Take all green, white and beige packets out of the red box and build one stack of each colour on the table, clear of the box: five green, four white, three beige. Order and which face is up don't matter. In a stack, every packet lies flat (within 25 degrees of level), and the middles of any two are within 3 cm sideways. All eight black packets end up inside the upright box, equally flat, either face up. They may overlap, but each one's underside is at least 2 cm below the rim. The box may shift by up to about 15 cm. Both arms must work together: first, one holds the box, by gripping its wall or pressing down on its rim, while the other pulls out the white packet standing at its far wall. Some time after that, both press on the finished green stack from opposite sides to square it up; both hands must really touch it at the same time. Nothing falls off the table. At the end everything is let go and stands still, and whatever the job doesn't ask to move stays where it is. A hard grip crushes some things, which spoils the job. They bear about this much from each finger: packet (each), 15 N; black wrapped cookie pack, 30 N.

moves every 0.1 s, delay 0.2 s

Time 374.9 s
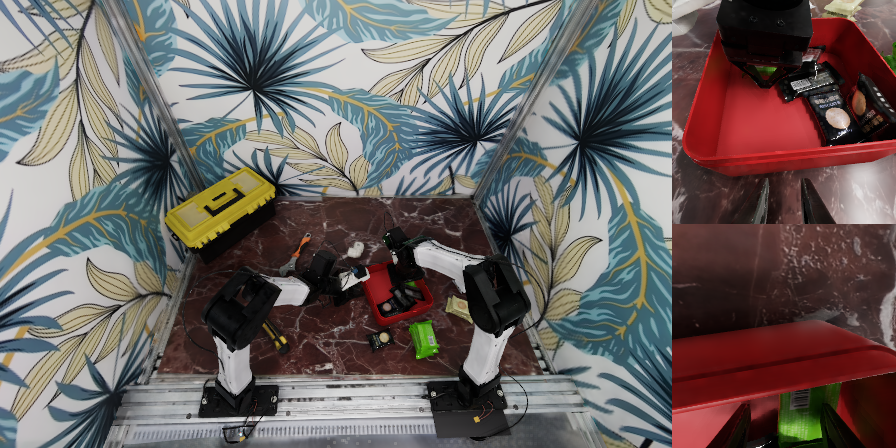C551 R559720367514598517596483520048 L523713355581557516519501402022

R510501502501500496500
R510502502501500496500
R510502503501500496500
R510501503501500496500
R510501502501500496500
R510501502501500496500
R510501502501500496500
R510501502501500496500
R508501502
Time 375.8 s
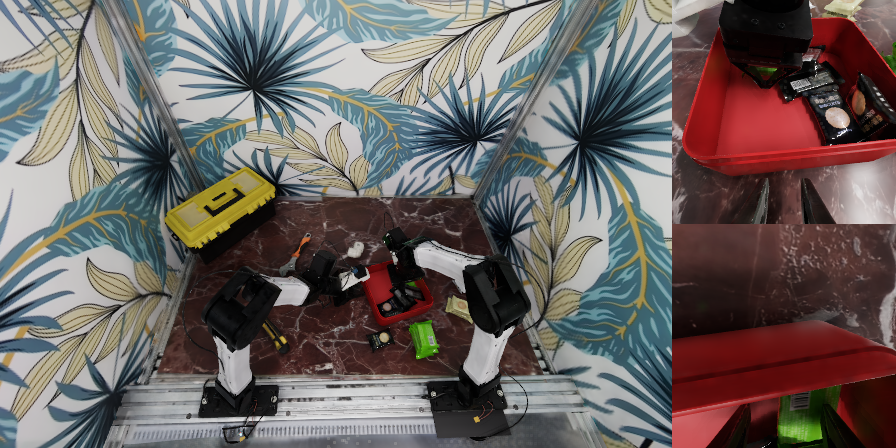C551 R560721367515597517596482521048 L523713355581557516519501402022

R507501501
R506501501
R505501500
R504501500
R500500500500500500500
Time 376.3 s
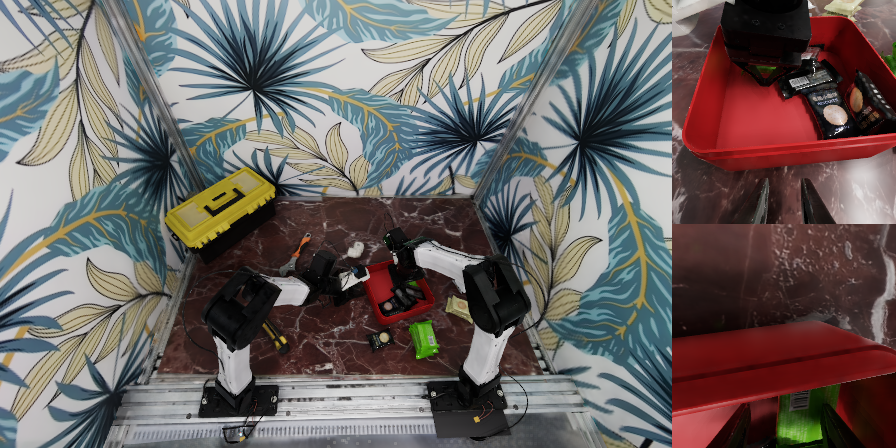C551 R561721367516597519595480522048 L523713355581557516519501402022

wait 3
R500499500498499503500
R500498499496498507500
R498496499496498509500
R494494498495499511500
R487493497496499510500
R483492496497499510500
R481492496497499509500
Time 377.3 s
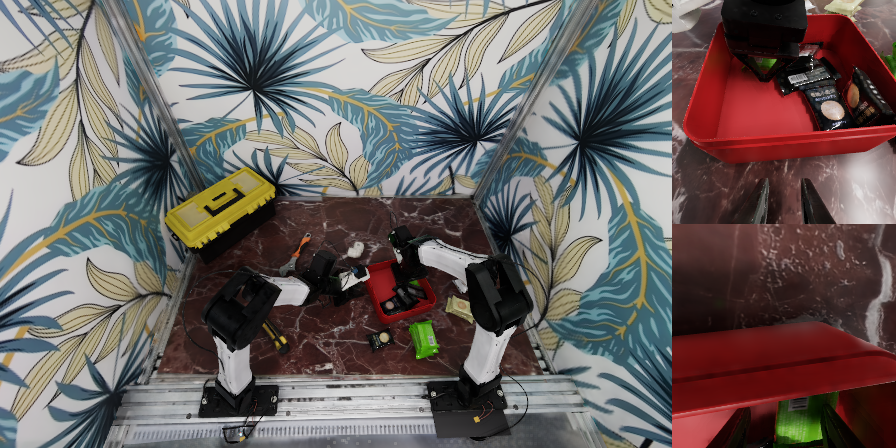C551 R563721368513598517596483522048 L523713355581557516519501402022

R479492496497499509500
R479492496497499509500
R477493496498499508500
R477493497498499508500
R476494497498499507500
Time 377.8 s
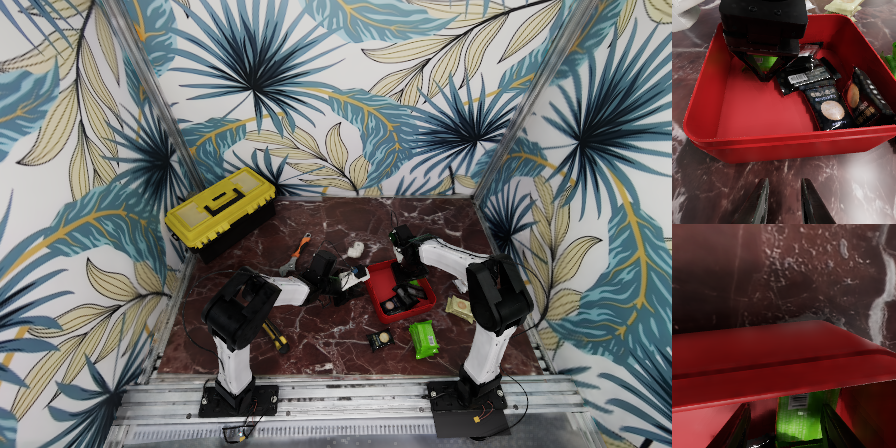C551 R562720368511598515596485523048 L523713355581557516519501402022

R475494497498499507500
R476494497499499507500
R478494498499499507500
R479495498499499507500
R480495498499499507500
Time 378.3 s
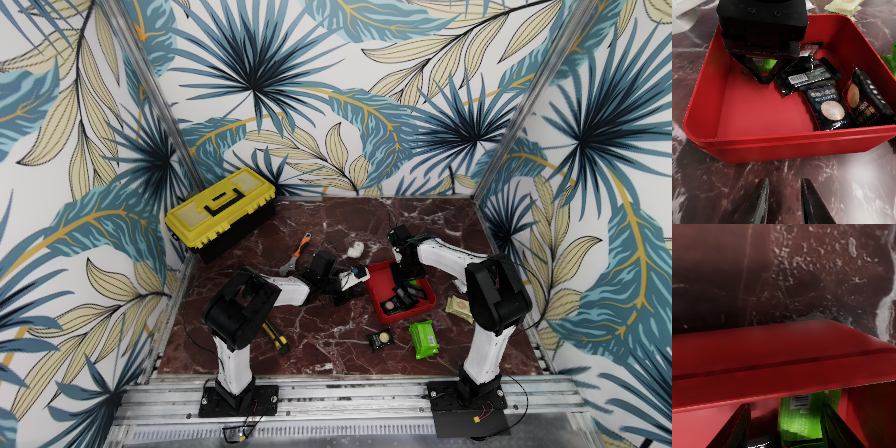C551 R561720368511598515596486522048 L523713355581557516519501402022

R500500500500500500500
R500500500
R502500500
hold
hold
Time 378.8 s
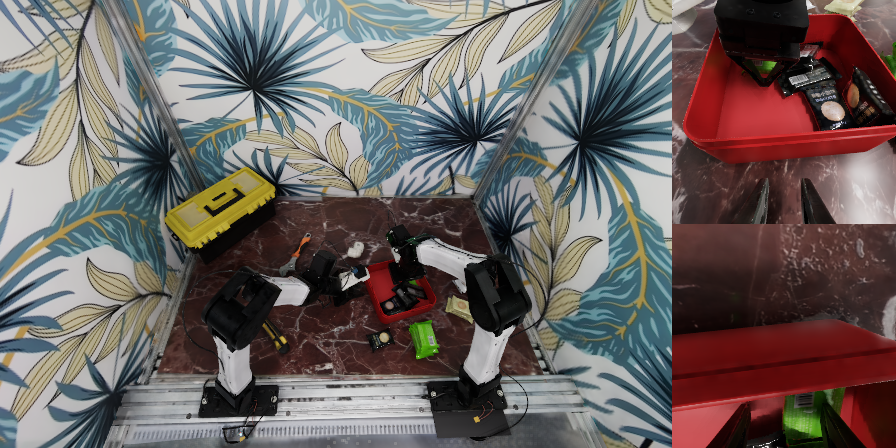C551 R560720367510598514597487522048 L523713355581557516519501402022

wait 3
R501501500
R501503500
R500503500
R499503500
R497503500
R495502499
R493502499
R491502499
R489502499
R488502499
R487501499
R488501499
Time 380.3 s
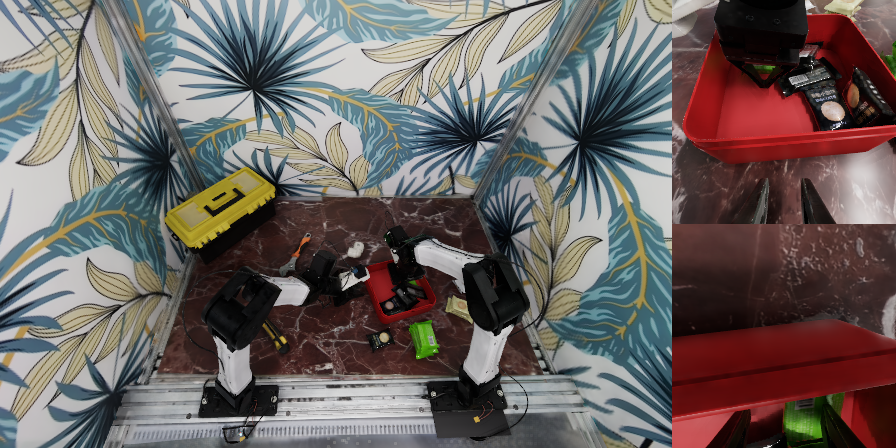C551 R559721367513598515596484522048 L523713355581557516519501402022

R489501499499500503500
R491501499499499503500
R491501499499499503500
R491501499500499503500
R491501499500499503500
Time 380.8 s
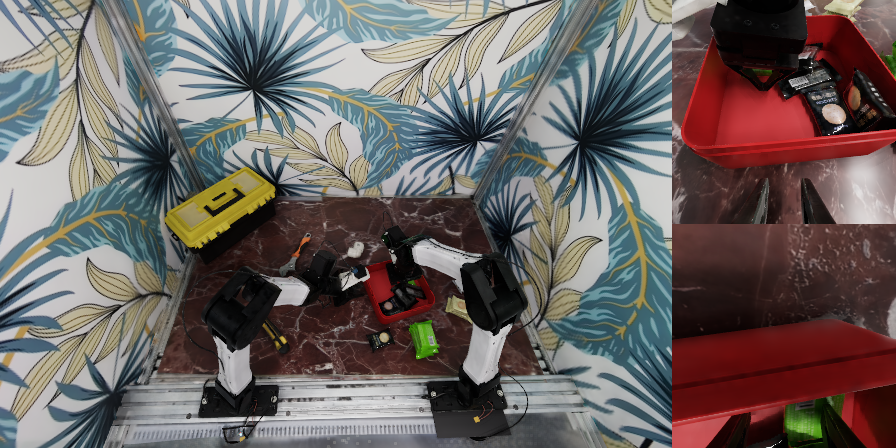C551 R558721367513598515596484521049 L523713355581557516519501402022

R492501499500499503500
R493501500
R495501500
R496501500
R496501500
R496501499 L502500500
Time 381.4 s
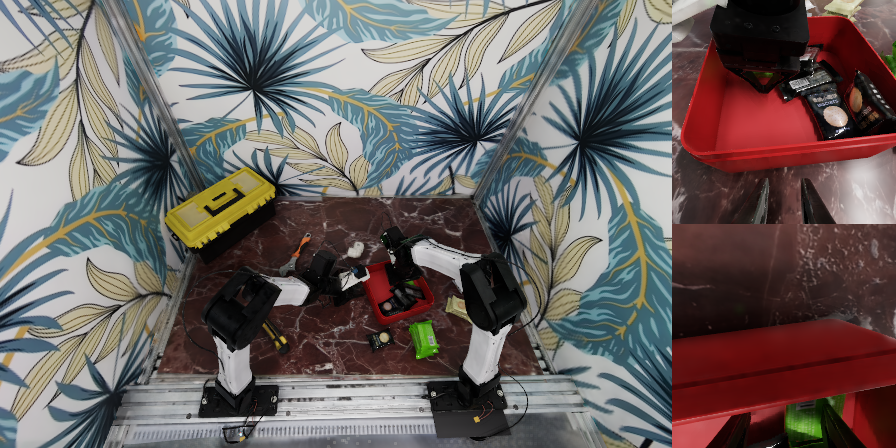C551 R557721367513598515596484522049 L523713355581557516519501402022

R497501499 L504500501
R496501499 L506500502
R495501499 L506499503
R493501498 L505499503
R492501498 L503500502
R493501498 L502501502
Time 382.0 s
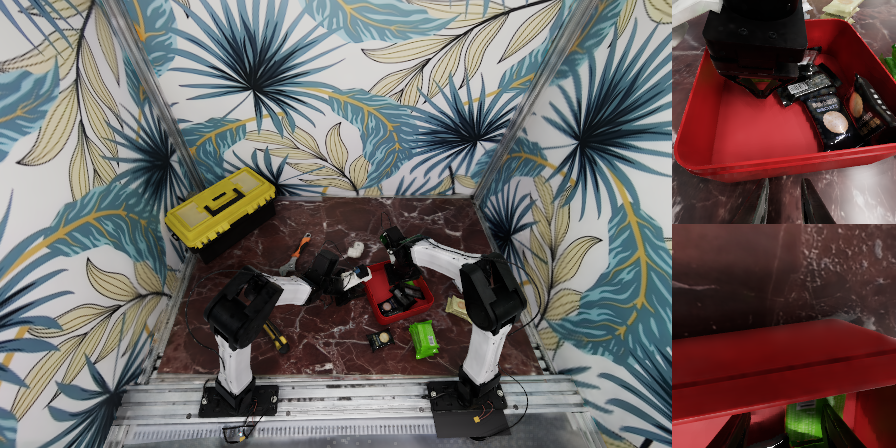C551 R557721367512598515596485522049 L525713355581556516518501402022

R493502498 L502501503
R493502497 L502500503
R494502497 L503499503
R496502498 L503499503
R498502498 L503499503
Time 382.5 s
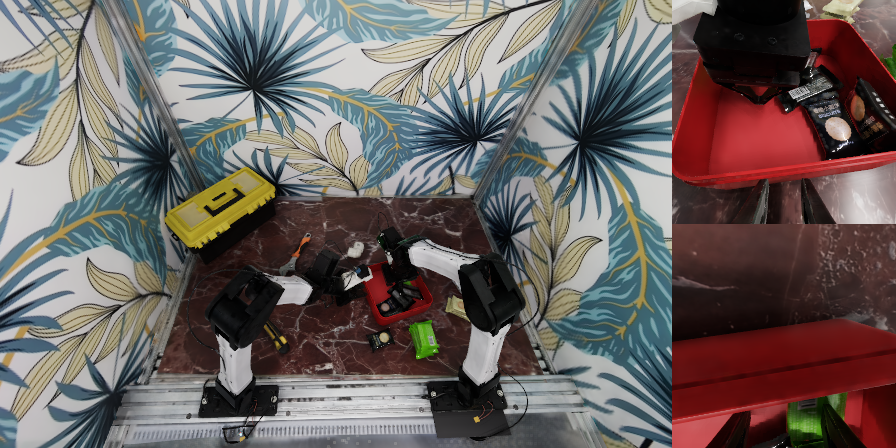C551 R554721366511598515596486522049 L525713355581557515518500402022

R499502499 L503498504
R499502499 L503498504
R499501499 L503498503
R499501499 L503498503
R499502499 L502497503
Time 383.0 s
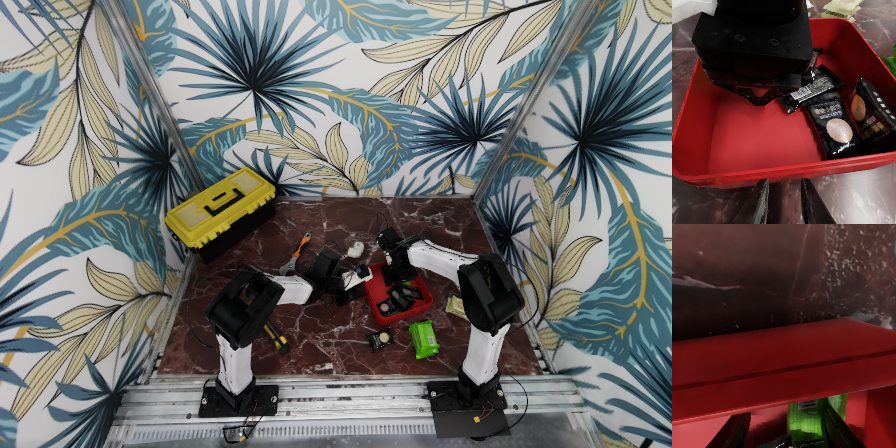C551 R554721366511598515597486522049 L525714355580557515519499402022

R499501499 L502497503
L502497502
L502497502
L502497502
L502497502
L502497502
L502497502
L502497502
L502497502
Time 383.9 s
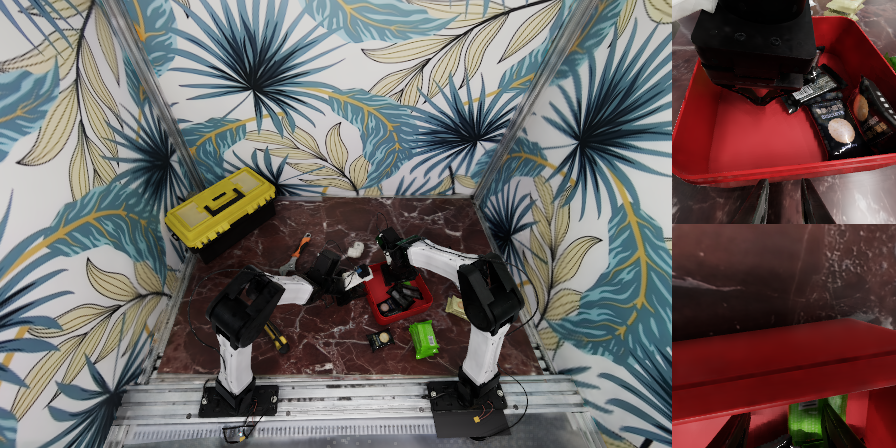C551 R553721366511598515597486522049 L525714355580558516519500402022

L501497501
L501497501
L501497501
R498501498 L501497501
R496501498 L501497500
R495501497 L501497501
R495501497 L501497501
R496502498 L501497500
R498502498 L501497500
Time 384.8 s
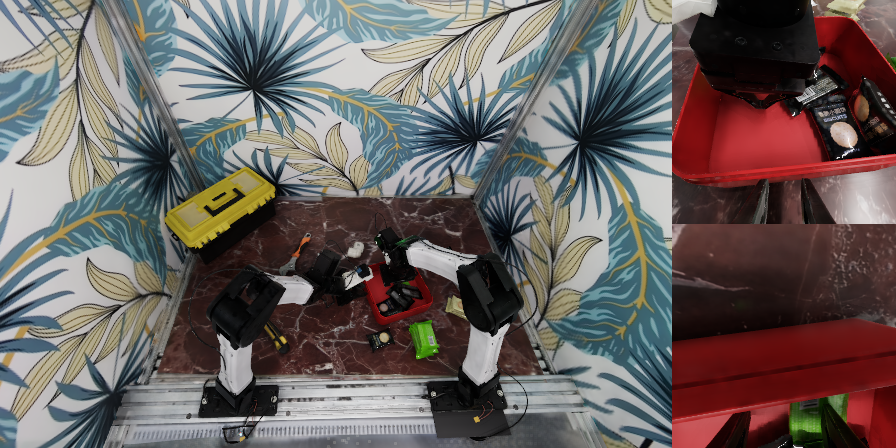C551 R552721366511598516597486522049 L525714355580558516519500402022

R500499499 L501497501
R501496499 L501497501
R502493499 L496495499
R504490500 L490493497
R508489501499500500507 L481484492
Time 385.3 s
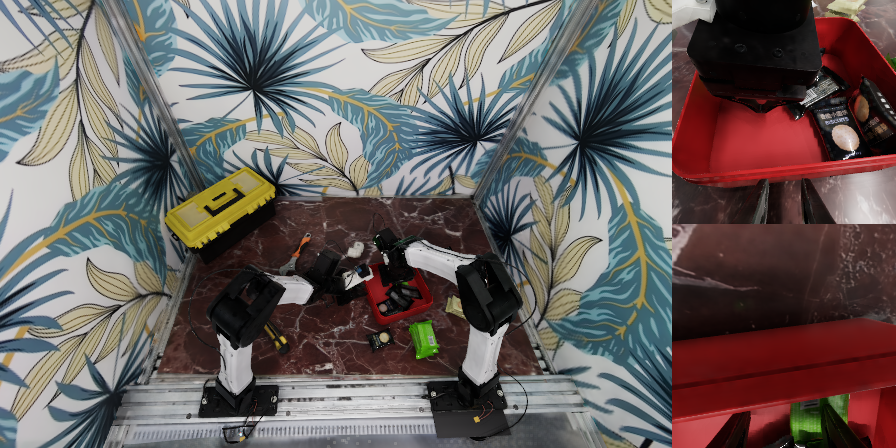C551 R551720366510598515597487522049 L525714356580557516519501402022

R512488503500499500507 L471474487
R515488504 L471479484
R519488505502498499500 L465487480494500504500
R522487507503498500500 L462498475491500507500
R525487508504498500500 L460502472488500509500
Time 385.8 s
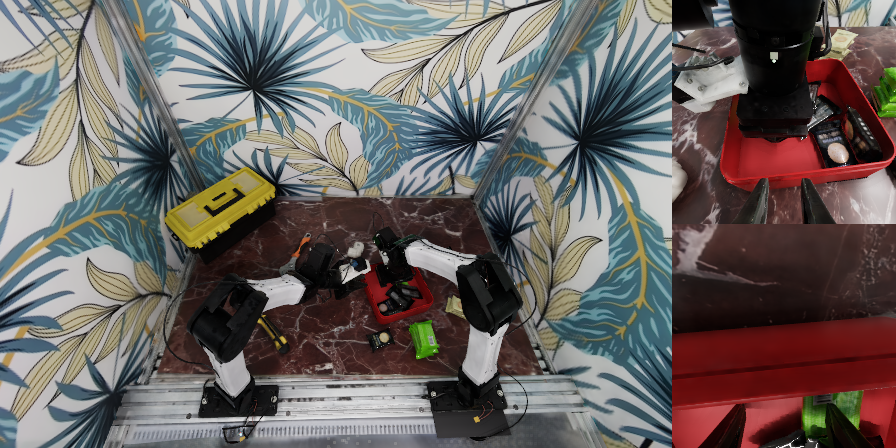C551 R549720365505599512597492525055 L523699357585549521519509402022

R526488508505498500500 L459496472489500508500
R527489508506498499500 L460495472489500508500
R525489509506498498500 L462499472488500508500
R524490508505499497500 L469510474487500509500
R522490508505500496500 L472514476486501509500
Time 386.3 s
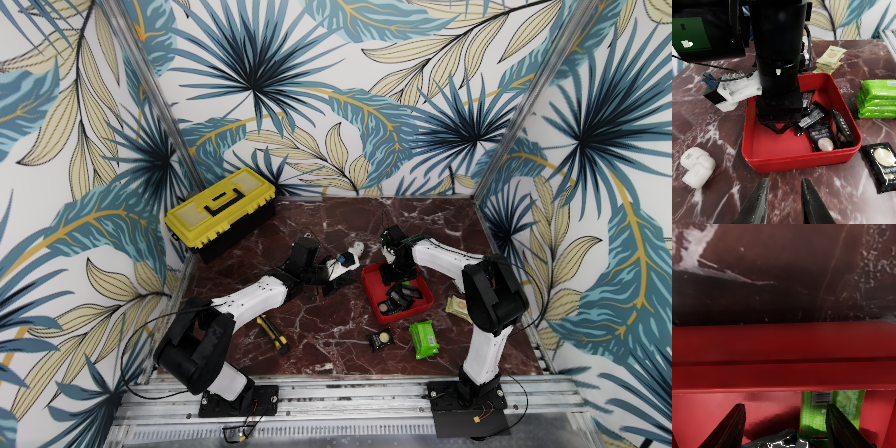C551 R551720365498599511596499528055 L515687353585547523520511403022

R522490507505501495500 L474515478487501508500
R522491507505501495500 L475510480488500507500
R522491507505502495500 L478504481490500506500
R522491507506502495500 L480504482491500505500
R520492506505502495500 L481507484491500505500
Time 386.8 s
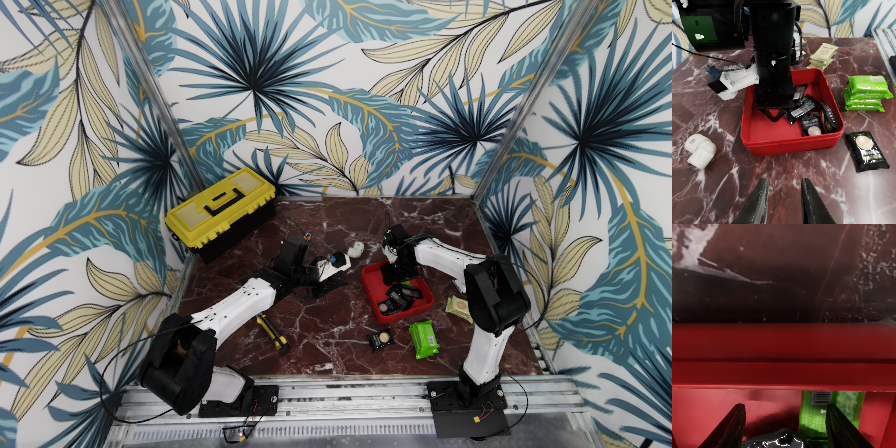C551 R552719365496599510595501530055 L508683349584550521520509402022

R513493505504501495500 L482510484490500506500
R506495504503500497500 L483510484490500506500
R502497502 L483508485491500505500
R500497501 L483509485491500505500
R499497500 L485511486491500505500
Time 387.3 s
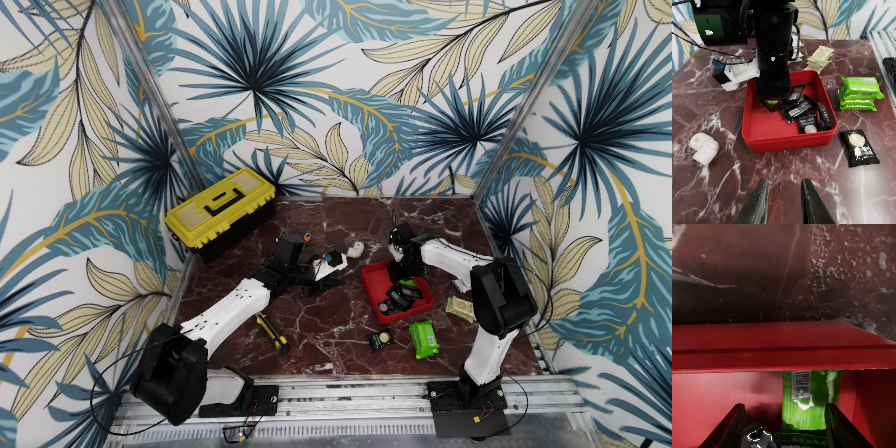C551 R557718367500599515596496528055 L506679348584551521519509402022

L487513486491500505500
L488514487491500505500
L488514487491499505500
L488514488491499504500
L488513488491499504500
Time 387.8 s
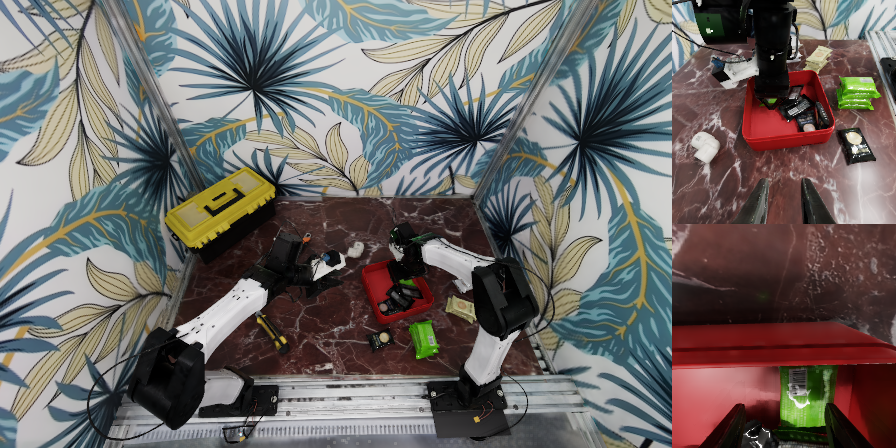C551 R557717367500599516596495528055 L505678347584551521519509402022

L490514488491500504500
L492515488492500504500
L495514490493500504500
L496512492495500503500
L497508496496500502500
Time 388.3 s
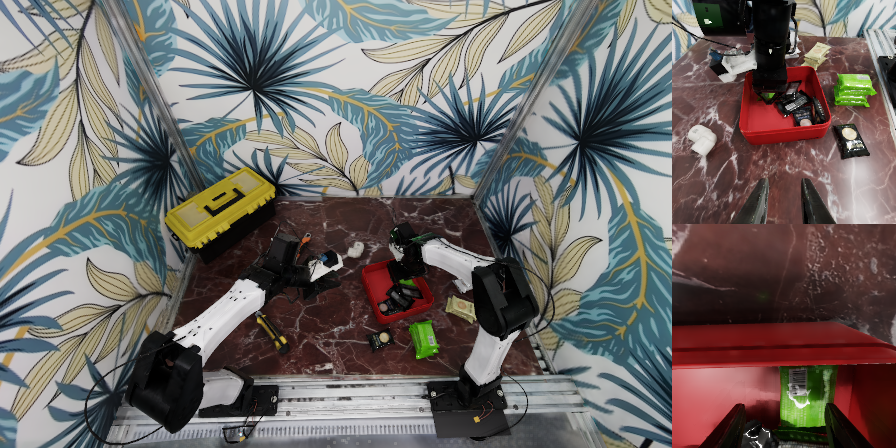C551 R557717367500599516596495528055 L503679346583553519519505402022

L499504498
hold
hold
hold
hold
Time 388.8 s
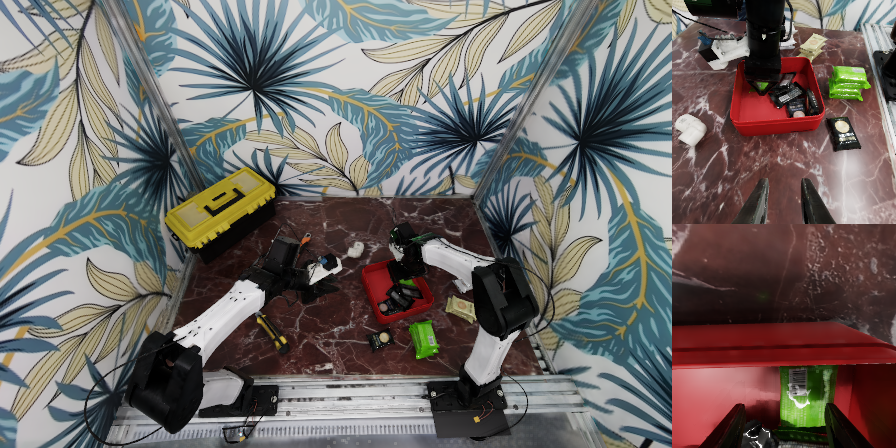C551 R557717367500599516596495528055 L502682344581556517519501402022

R503499501500500498495
R506498502501499496495
R508498503501499495500
R510497503502499494500
R511497503502499493500
R512498504502499493500
R512499503502499493500
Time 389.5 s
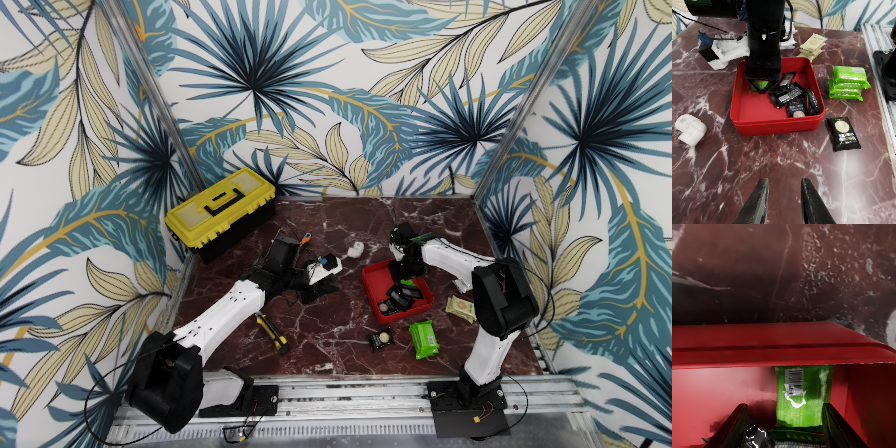C551 R558717368502599516595493529051 L502682344581556517519501402022

R510499503501500494500
R508499502501500495500
R507499502500500496500
R506499501500500497500
R505499501
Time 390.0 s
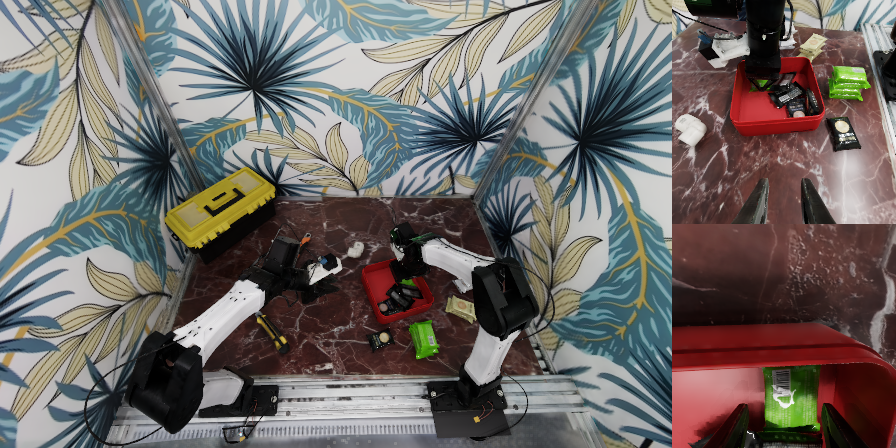C551 R560717368506598518595489529051 L502682344581556517519501402022

R505499502
R504499501
R503499502
R501499502
R500499502
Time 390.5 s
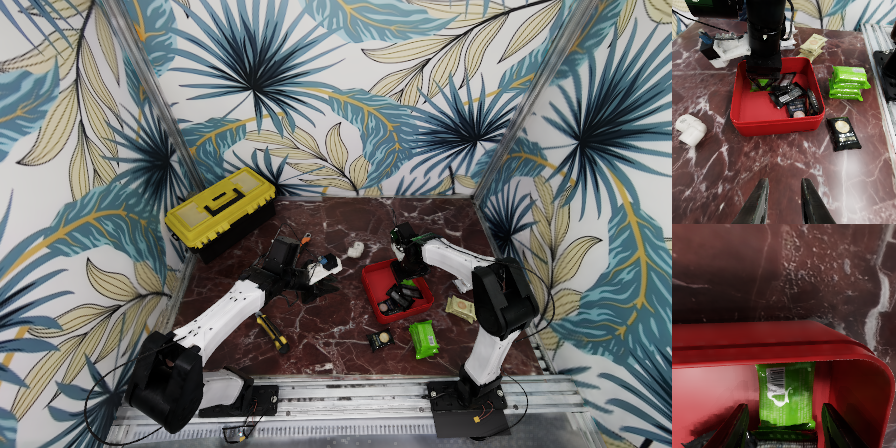C551 R561717368508598518595487529051 L502682344581556517519501402022

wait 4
R500504500
R500507500
R500509500
R500512499
R500514499
R500516497
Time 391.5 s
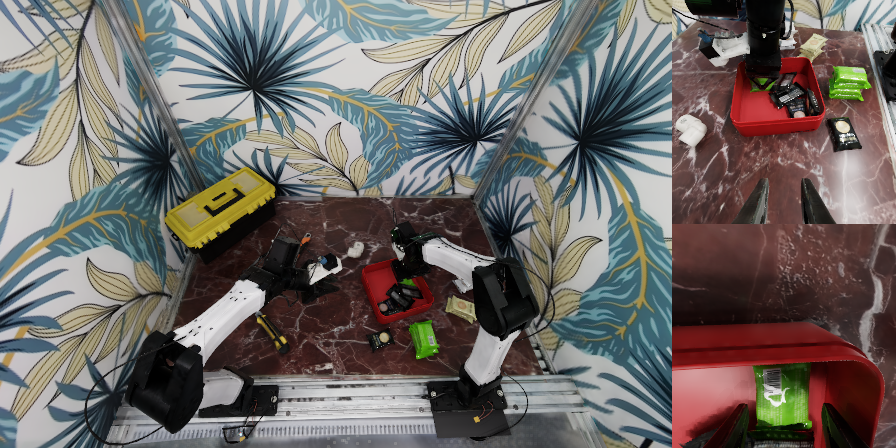C551 R561716369509598519595486529051 L502682344581555517519501402022

R500516496
R500516495
R500514496
R500514495
R499514495498500501500
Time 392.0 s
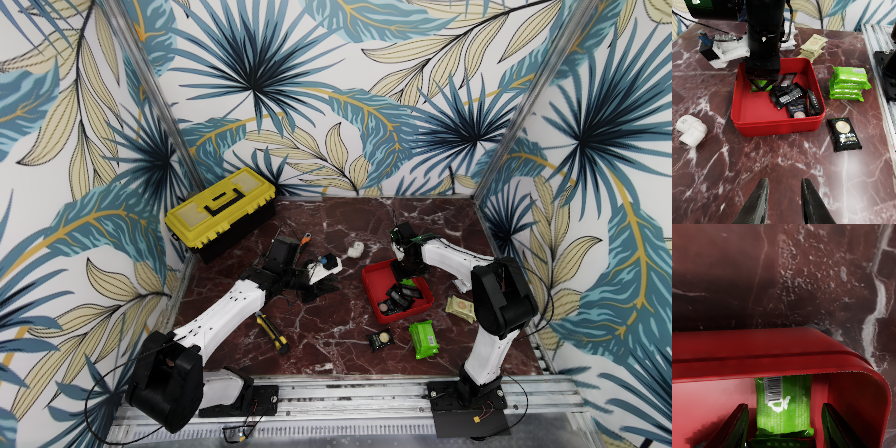C551 R561718370508598520595486529051 L502682344582555517519502402022

R497514494497500502500
R496513494497500503500
R495513494496500505500
R495513494496500504500
R496513494496500503500
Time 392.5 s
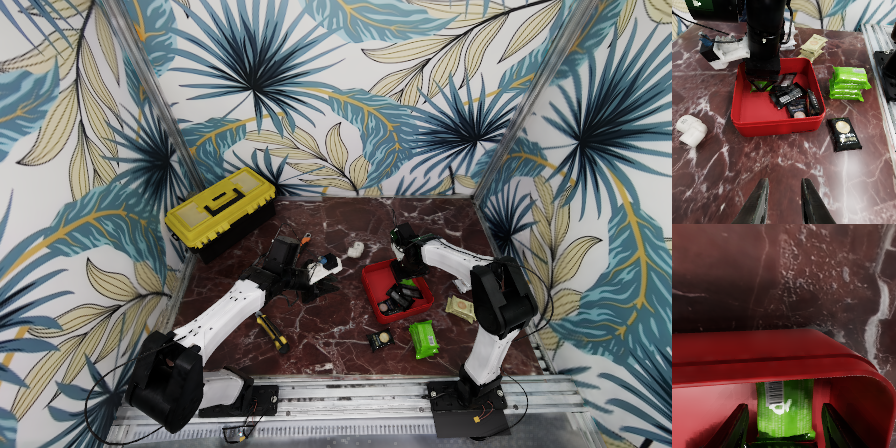C551 R561718370507598520595487529051 L502682344582555517519502402022

R496513494497499503500
R496512494497499502500
R496511494497499502495
R497511494497500502495
R498510494497500501495
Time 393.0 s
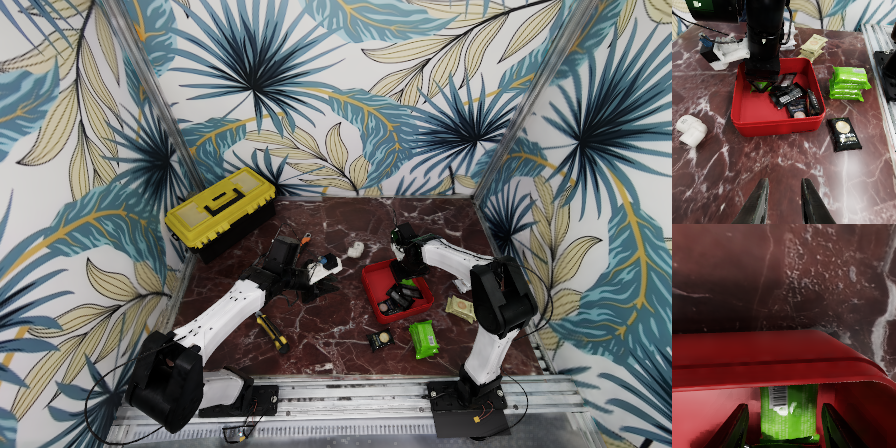C551 R560719370506598519595489529050 L502682344582555517519502402022

R498507496498500501495
R499505496499500501495
R499504496499500501495
R498503497
R499501498
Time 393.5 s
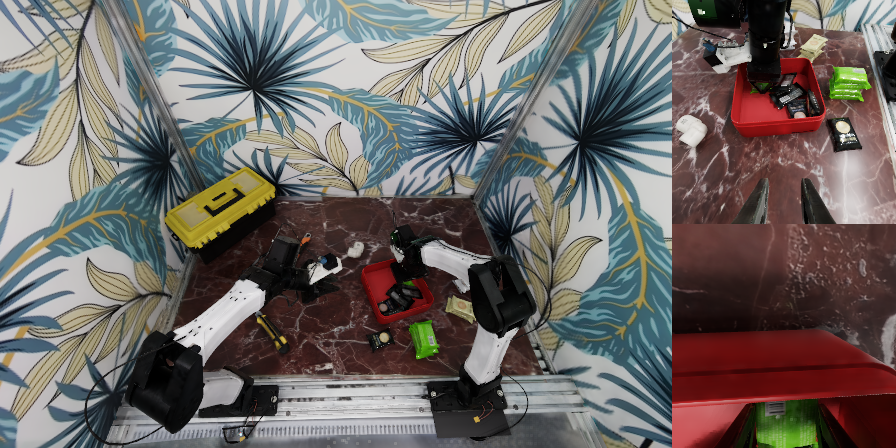C551 R560721369505598518595490529041 L502682344582555517519502402022

R499501498
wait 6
R500500499499500500505
R500500499499500500505
hold
hold
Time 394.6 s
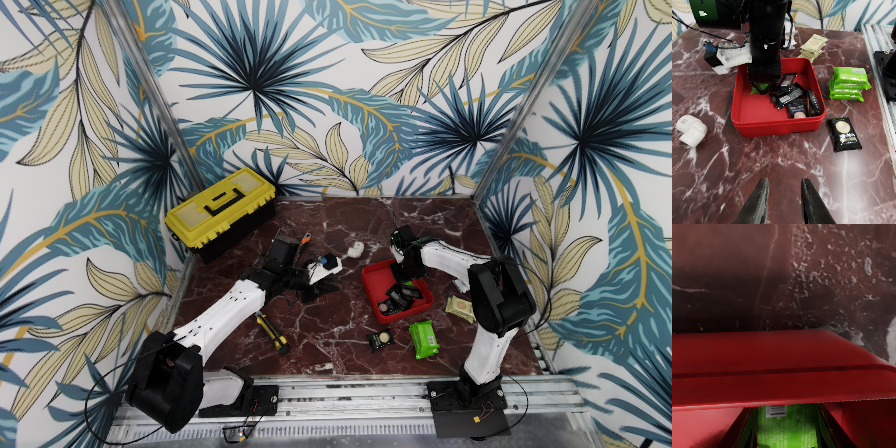C551 R560721369504598518595491529042 L502682344582555517519502402022

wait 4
R501500499499500499495
R501500499499500499495
R501500500500500499495
hold
hold
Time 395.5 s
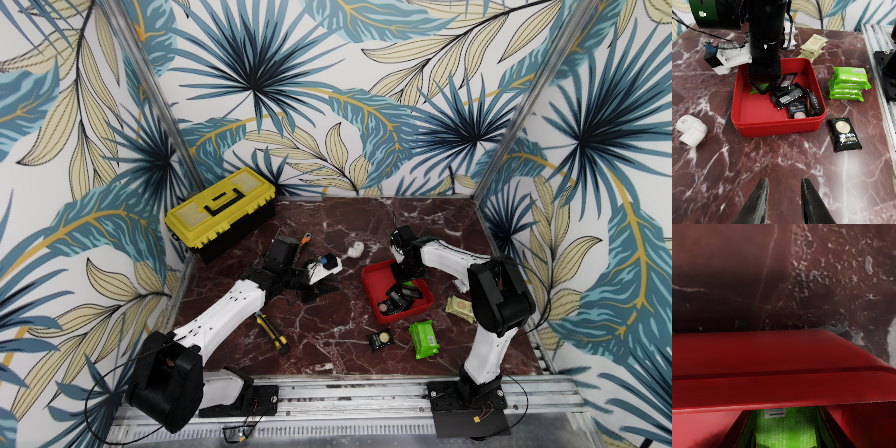C551 R560721369504598517595491529039 L502682344582555517519502402022

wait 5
R501499500500500500495
R500497499500500500495
R499492500500500500495
R498488501500500500508
R498481502
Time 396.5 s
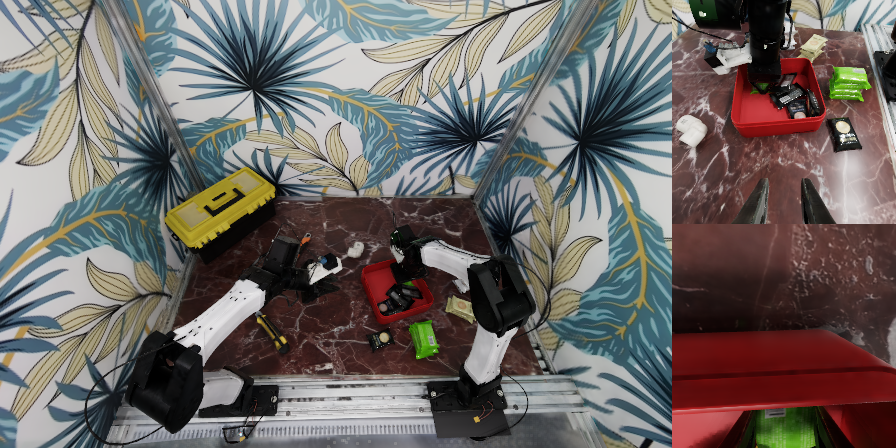C551 R560721369504598517595491529038 L502682344582555517519502402022

R496475505
R495477509503500502500
R494481510505500502500
R495485509505499502500
R495486510506499502500
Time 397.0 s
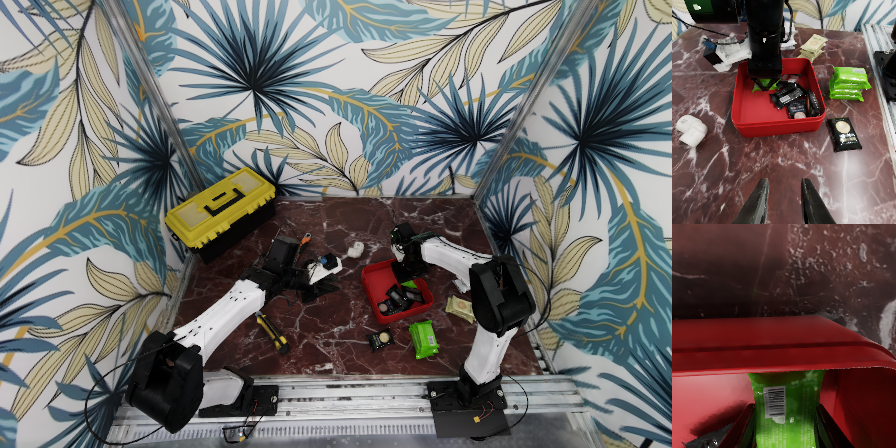C551 R561718367506599512595490529038 L502682344582555517519502402022

R494486511506499503500
R494486512506499503500
R494486512506499503500
R495488510506499502500
R497490507505500502500
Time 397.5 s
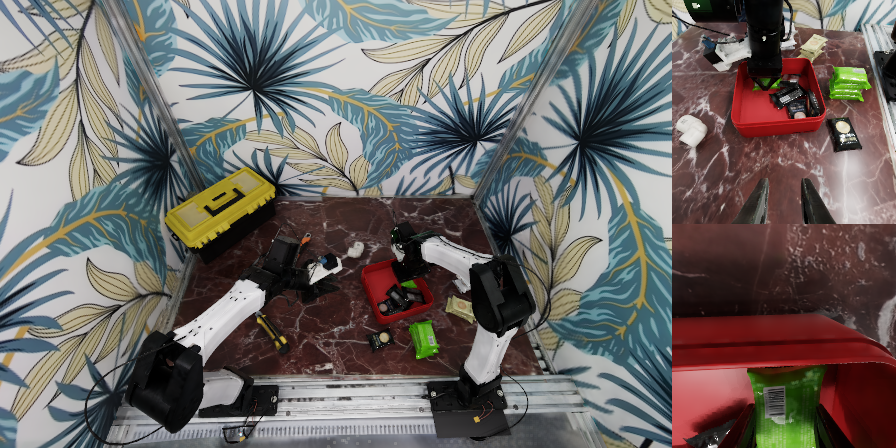C551 R561718367506599513595490529038 L502682344582555517519502402022

R498493505504500501500
R498496503
hold
hold
hold
